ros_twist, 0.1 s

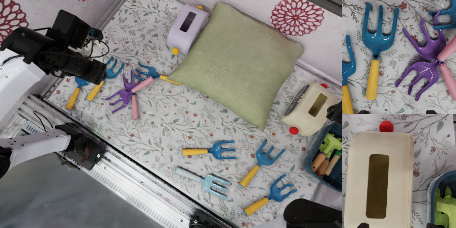R 548 -404 178, 49 -3 -87, -6 -100 -1, 51. L 246 336 181, 23 5 -97, 17 -99 -1, 50. Camera 159 -10 756, 17 11 -98, 53 -85 0

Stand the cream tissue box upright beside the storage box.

right_twist: {linear: {x: 0.000, y: 0.000, z: 0.000}, angular: {x: 0.00, y: 0.00, z: 0.00}}
right_gripper: {position: 0.052}
left_twist: {linear: {x: 0.000, y: 0.000, z: 0.000}, angular: {x: 0.00, y: 0.00, z: 0.00}}
left_gripper: {position: 0.050}
